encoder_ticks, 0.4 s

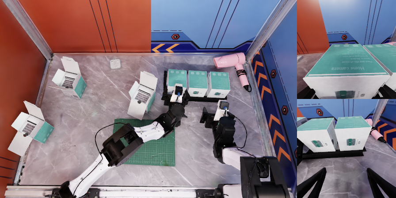R joints 1 89 20 44 5 4, 374 -316 70, 90 -8 -42, -10 -99 -3, 94. L joints -53 151 104 44 -47 0, 487 -136 91, 99 -10 -3, -10 -99 -5, 81. Camera 6 -14 950, 44 1 -90, 1 -100 -1
2054,3059,2270,2548,2105,2094,94,1446,3771,3229,2553,1511,2044,81

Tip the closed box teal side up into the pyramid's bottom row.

2054,3059,2270,2548,2105,2094,94,1457,3811,3272,2571,1521,2042,75
